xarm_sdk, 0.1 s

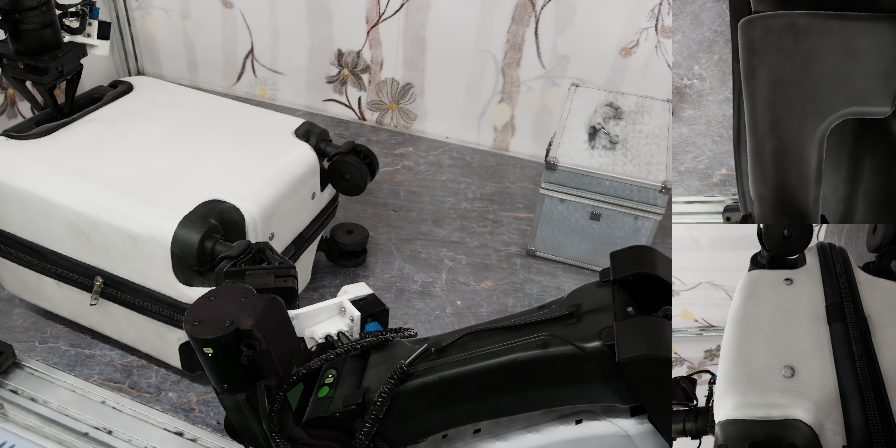R 127 -95 182, 87 48 -10, -9 -4 -100, 55. L 253 281 223, 0 2 -100, -3 -100 -2, 28. Camera -301 -367 642, 72 32 -62, 41 -91 0
right.set_servo_cartesian([126.8, -95.3, 182.0, -95.6, 0.4, -61.5])
right.set_gripper_position(490)
left.set_servo_cartesian([253.4, 281.2, 223.1, -178.9, -0.2, -1.7])
left.set_gripper_position(246)

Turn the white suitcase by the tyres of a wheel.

right.set_servo_cartesian([131.1, -102.3, 178.9, -95.2, -0.5, -63.1])
right.set_gripper_position(387)
left.set_servo_cartesian([269.3, 270.5, 225.4, -179.9, -2.2, -3.1])
left.set_gripper_position(145)
